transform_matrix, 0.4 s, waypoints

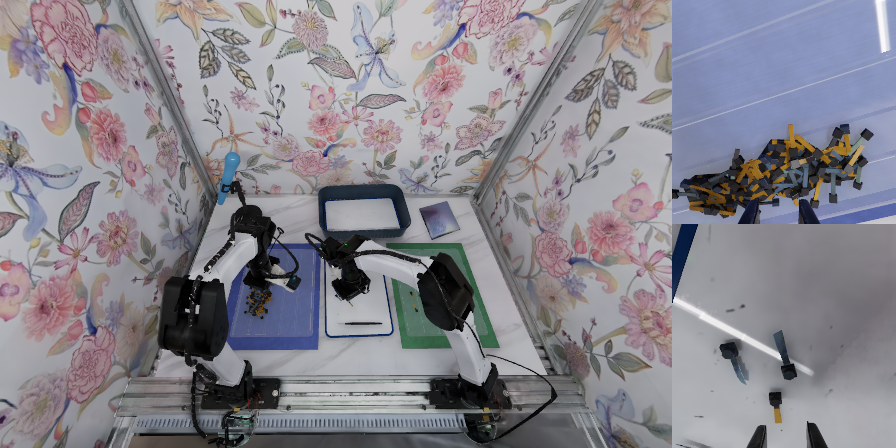R 266 8 41, -2 -3 -100, 55 -84 2, 20. L 278 266 91, 0 0 -100, -94 33 0, 21. Camera -138 65 873, 64 -1 -76, 0 -100 1
right matrix: 0.837 0.547 -0.022 0.266 0.547 -0.837 -0.035 0.008 -0.037 0.017 -0.999 0.041; gripper: 0.020
left matrix: -0.328 -0.945 0.001 0.278 -0.945 0.328 -0.005 0.266 0.004 -0.003 -1.000 0.091; gripper: 0.021

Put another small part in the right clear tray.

right matrix: 0.821 0.571 -0.018 0.264 0.571 -0.821 -0.027 0.015 -0.030 0.012 -0.999 0.022; gripper: 0.021
left matrix: -0.327 -0.945 0.001 0.278 -0.945 0.327 -0.005 0.266 0.004 -0.002 -1.000 0.091
